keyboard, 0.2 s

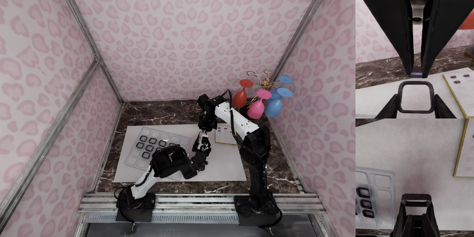R 120 747 472, -12 99 2, 98 12 -17, 12. L 110 791 453, 18 1 98, 98 11 -18, 47. Camera 887, -4 79 61, 100 5 0

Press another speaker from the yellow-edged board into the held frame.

R> a1 f6 s2 x12 L> x44
